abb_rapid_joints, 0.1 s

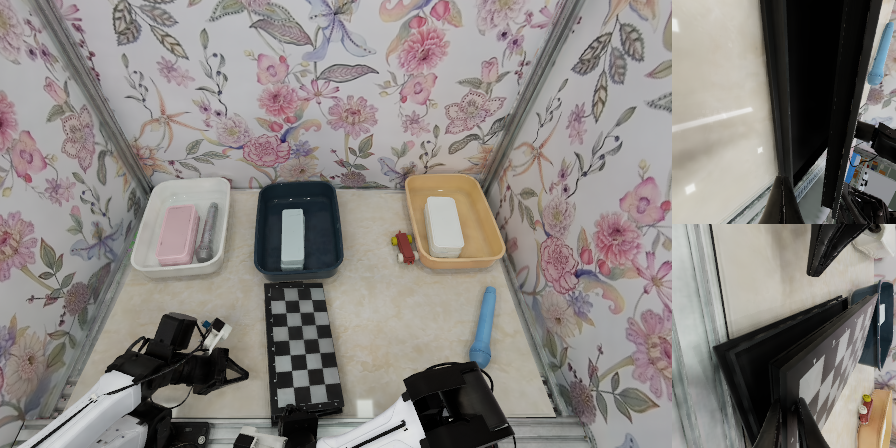R joints 106 100 56 -37 52 9, 39 29 77, 73 30 -61, 66 -9 75, 12. L joints -19 45 14 -31 44 -37, 119 141 62, 9 -76 -65, 8 -64 76, 0. Camera -138 -58 888, 64 -1 -77, -1 -100 1
T_ROB_R: MoveAbsJ [106.5,100.5,56.1,-37.4,51.9,9.5], vmax, fine, tool0;
T_ROB_R: g_MoveTo 11.9;
T_ROB_L: MoveAbsJ [-18.6,45.2,14.1,-31.3,43.7,-37.0], vmax, fine, tool0;
T_ROB_L: g_MoveTo 0.0;

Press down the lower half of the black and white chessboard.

T_ROB_R: MoveAbsJ [107.1,98.6,55.4,-34.9,52.0,13.0], vmax, fine, tool0;
T_ROB_R: g_MoveTo 0.0;
T_ROB_L: MoveAbsJ [-18.4,45.5,13.1,-29.6,43.8,-37.9], vmax, fine, tool0;
